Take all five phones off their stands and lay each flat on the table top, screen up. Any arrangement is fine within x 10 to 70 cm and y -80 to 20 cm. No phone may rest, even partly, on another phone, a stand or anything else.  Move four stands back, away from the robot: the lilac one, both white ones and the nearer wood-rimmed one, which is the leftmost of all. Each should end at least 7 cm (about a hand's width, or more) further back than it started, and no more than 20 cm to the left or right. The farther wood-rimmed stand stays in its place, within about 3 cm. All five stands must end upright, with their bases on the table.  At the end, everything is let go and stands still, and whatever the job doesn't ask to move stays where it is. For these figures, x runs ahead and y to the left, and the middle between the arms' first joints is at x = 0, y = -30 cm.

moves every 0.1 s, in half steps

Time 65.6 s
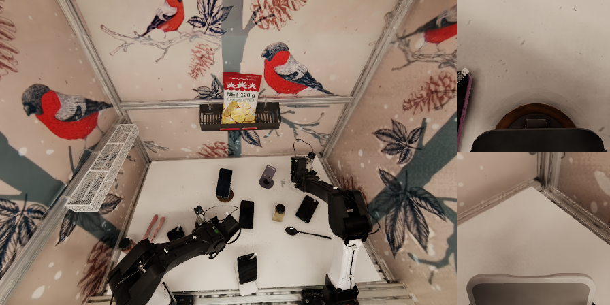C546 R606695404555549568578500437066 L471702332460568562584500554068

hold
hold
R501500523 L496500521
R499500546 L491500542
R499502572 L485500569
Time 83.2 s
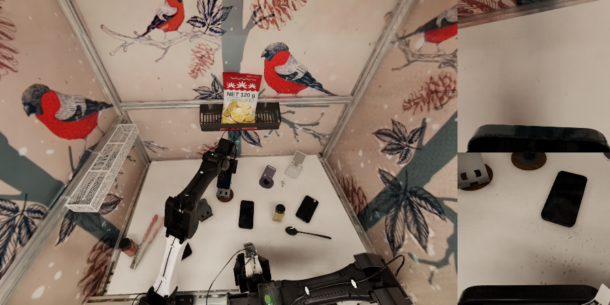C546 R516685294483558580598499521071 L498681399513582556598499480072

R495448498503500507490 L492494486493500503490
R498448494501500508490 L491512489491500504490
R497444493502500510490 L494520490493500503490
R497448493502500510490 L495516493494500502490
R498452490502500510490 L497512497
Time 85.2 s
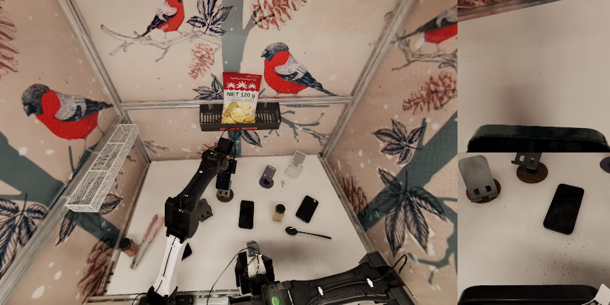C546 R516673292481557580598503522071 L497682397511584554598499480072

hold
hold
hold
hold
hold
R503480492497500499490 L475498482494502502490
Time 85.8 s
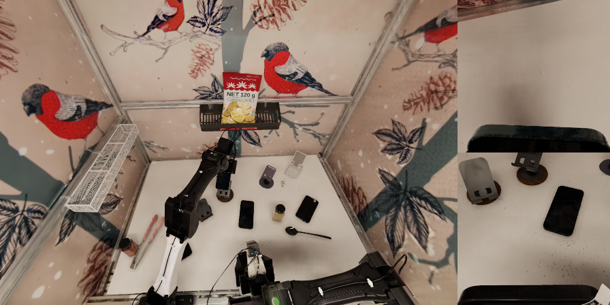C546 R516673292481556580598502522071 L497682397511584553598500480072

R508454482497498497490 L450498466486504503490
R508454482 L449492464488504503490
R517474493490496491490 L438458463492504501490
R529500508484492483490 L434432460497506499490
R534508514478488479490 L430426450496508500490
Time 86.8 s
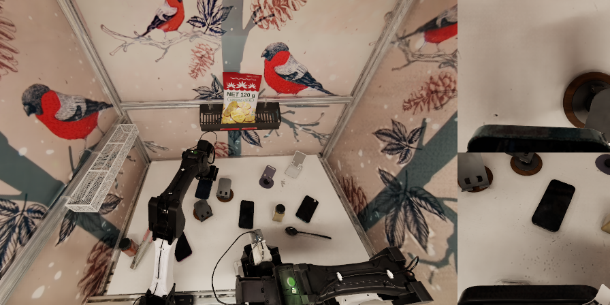C546 R522667296483568572596495528071 L472688386507595532597501477072

R510540503471478486490 L433466458484508504490
R505542502469476487490 L432468460484510504490
R510548509466476486490 L426470461480510504490
R506540504470478490490 L441472470484508504490
R503540501470476490490 L440492479480508504490
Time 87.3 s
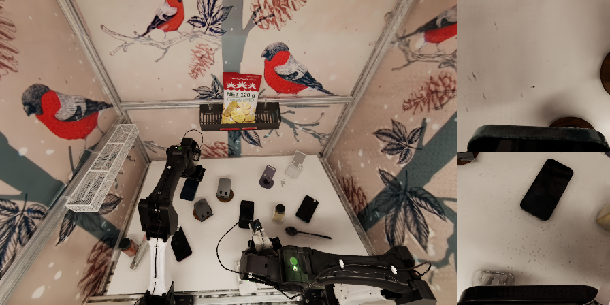C546 R526673301486578562593489535071 L456684383504597524597502475072

R501540502468474491490 L441520483474510504490
R505544507466474490490 L431538485468512506490
R501536502469478493490 L444532479472508505490
R499536496469476493490 L462544474477508503490
R499536496467474494490 L482552473482506503490
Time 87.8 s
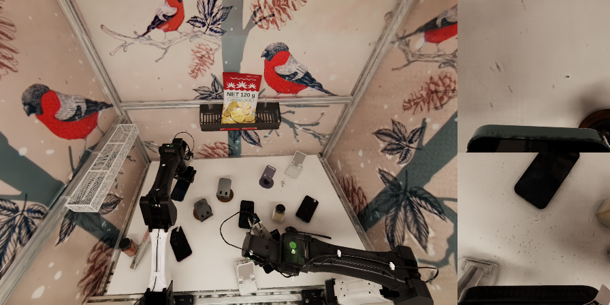C546 R530678305489586550589486543071 L445694383502599510596501471072

R501542504465472493490 L489568478486506503490
R498538501470476495490 L494540491496504501490
R497544499467474492490 L499536503504504500490
R496550501463472489490 L499536509509502501490
R499552503461472490490 L500538504509502501490
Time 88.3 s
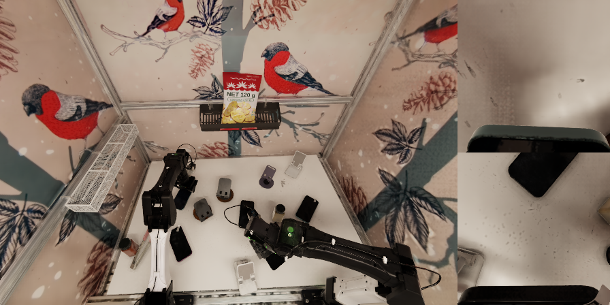C546 R534683310494593537584485552071 L444711380502600501595498469072

R504552511459470489490 L500536506509500501490
R507548512454466488490 L499528513513500501490
R509550518449464486490 L500514515513500501490
R512552519448462484490 L500506511511500500490
R515564511446462485490 L499492509509500501490
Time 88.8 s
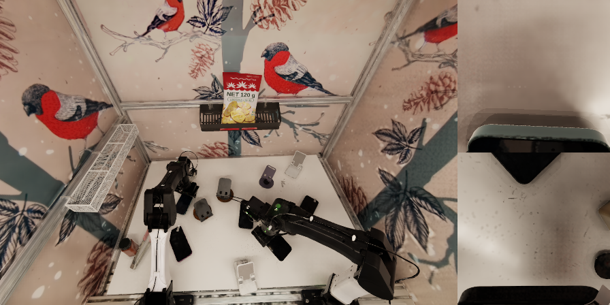C546 R538692318504598519576485563071 L444722381502600503595499468072

R517572506445462486490 L500488506507500501490
R512556493454470493490 L501490502
R505562485462476496490 L500488500
R501564480468482502490 L500488500
R496572480471486503490 L500488500
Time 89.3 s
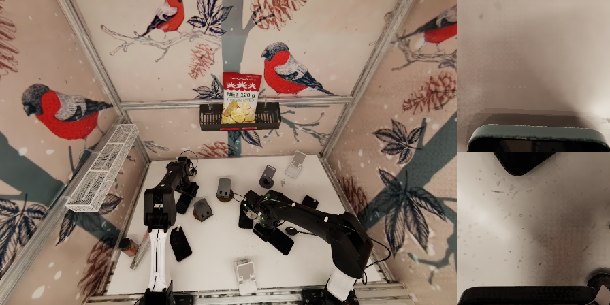C546 R542704324514599502564490576071 L444722381502600505595500468072

R496578480474492504490 L500490500
R497572477476494505490 L500488500
R494560474480496508490 L500490500
R494550474482498509490 L500490500
R494538474482500509490 L500490500
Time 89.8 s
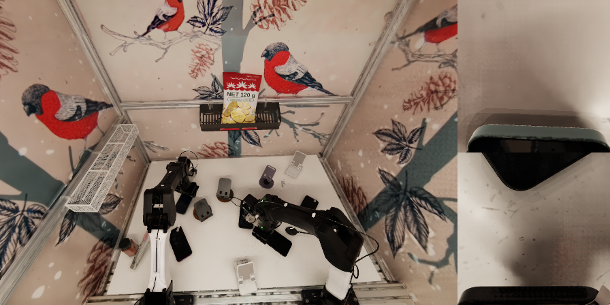C546 R542713324515599500562491578071 L444722381502600506595500468072

R496536474481500507490 L500490500
R498536473481500507490 L500490500
R499538470481500506490 L502490499
R500538468479500506490 L502492499
R501536470479500506490 L501492497
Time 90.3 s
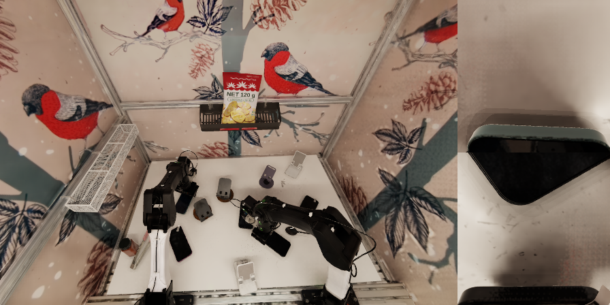C546 R542717325514599500562491578071 L444722382502600506595501468072

R501536470481500506490 L501492497
R500530468481500506490 L500494496
R500526468481500506490 L501496497
R500522468480500504490 L500498496
R503520469478500505490 L500500496
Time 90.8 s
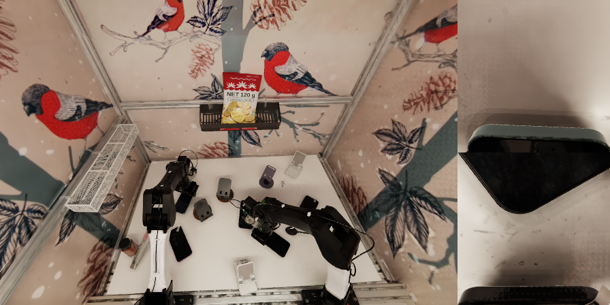C546 R541718325514599501562491578071 L444721382502600507595501468072

R503520469478500505490 L500500496
R503518469480500504490
R501516470483500505490
R500510474484500504490
R500504483489500504490
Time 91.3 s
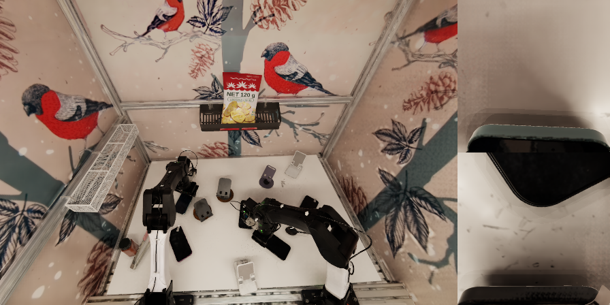C546 R542721322512599494562497579071 L444721381502600506595500468072

R500500489494500502490
R501500493
R502500495
hold
hold
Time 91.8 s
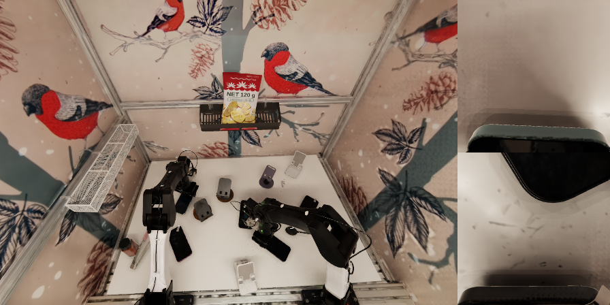C546 R542721321512599492562499578071 L444721381502600506595500468072

hold
R501498502500500500522 L501500502500500500522
R501498502500500500522 L500500500500500500522
R501498502500500500517 L501500502500500500517
R497498503
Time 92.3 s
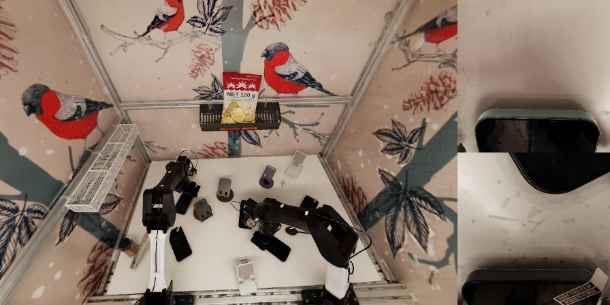C546 R542721320512599491562499578091 L444721381502600506595500468092

R495498504
R495498504
R495494504 L499496503
R496490506 L499492503
R497478503 L500482500
R495468504 L500472500
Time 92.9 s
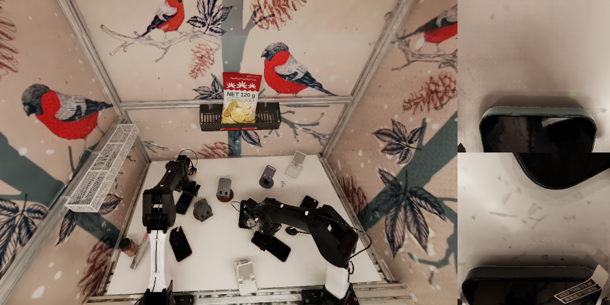C546 R543721320513599490562500578091 L444719381502600506595501468092

R495446504 L501450497502500499500
R494426502506502504500 L501430497
R496404484515506509500 L502418499515500494500
R499394466520512513500 L503410503526500490500
R501402444527516519500 L505426502533500487500
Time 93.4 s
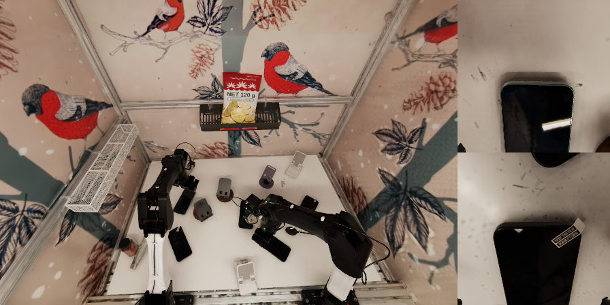C546 R541707318507600497563498577091 L445704381503599515595502468092

R507422431529522518500 L504448511537502485500
R508454445522522513500 L503480518531502485500
R502460452526526516500 L503494525529502486500
R498460451531530518500 L504494526530502488500
R495468461528524517500 L503494525524502490500
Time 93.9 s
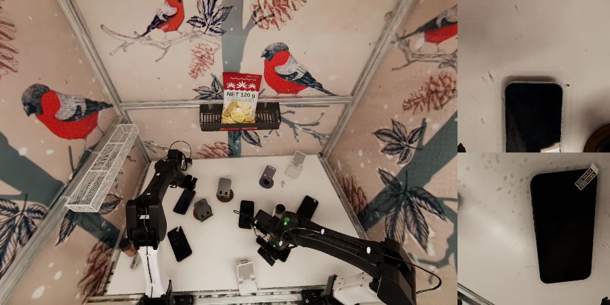C546 R543696303499599511569493572091 L445698381509595530595501469092

R485458463533528523500 L502484527524502490500
R482460462536534524500 L503482529524502490500
R478462451539536527500 L501494519517502493500
R473458448543538532500 L502502514510502494500
R470464458544544534500 L500504515509502494500
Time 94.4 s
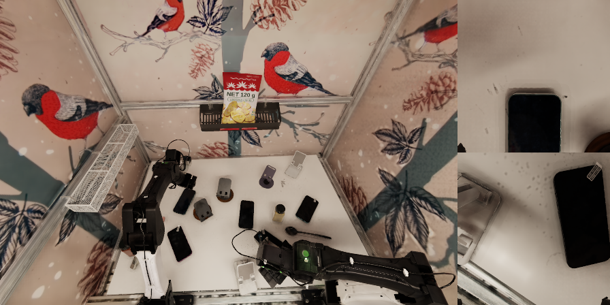C546 R539689290488594531576489564091 L445694383511592538595501469092

R469470461544546534500 L500508511507502495500
R465476467544548534500 L500508511507502495500
R460478471545550536500 L499508509505502496500
R451482475547550537500 L499504509
R443476476547546541500 L499502507
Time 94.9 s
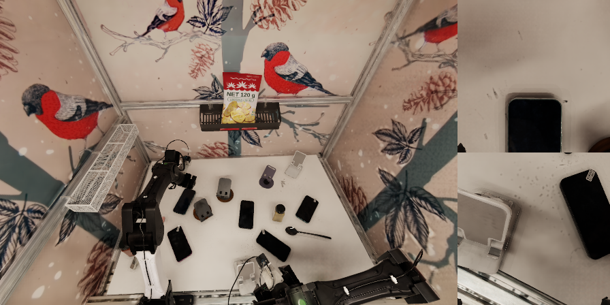C546 R533688278485582555587485547091 L445695384513591540595500469092

R453472491537536539500 L500504504
R457472496533532539500 L500504500
R460474497531528535500
R455478490530524531500
R459484489528518527500
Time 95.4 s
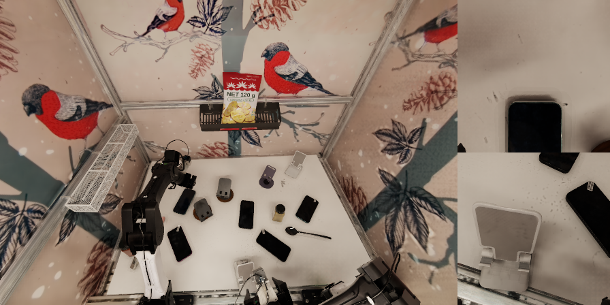C546 R526688273484570569594490532091 L445695384514590541595500468092

R468482496526516526500
R473478498522512523500
R476478499521510520500
R478478500517506517500
R480482499519506516500
